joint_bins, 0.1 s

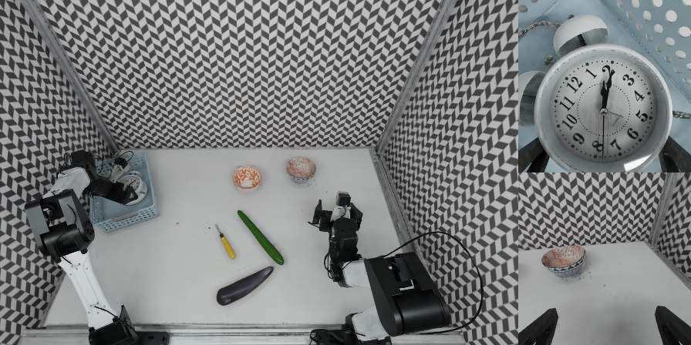R joints 9 85 15 59 16 3, 374 -298 129, 97 -15 -20, -15 -99 1, 95. L joints 24 129 103 -46 18 41, 483 454 46, 38 -16 -91, -36 -93 2, 94. Camera -110 -52 895, 63 0 -78, -1 -100 -1

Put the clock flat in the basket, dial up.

151 127 150 83 140 141 223 128 115 119 125 127 129 255
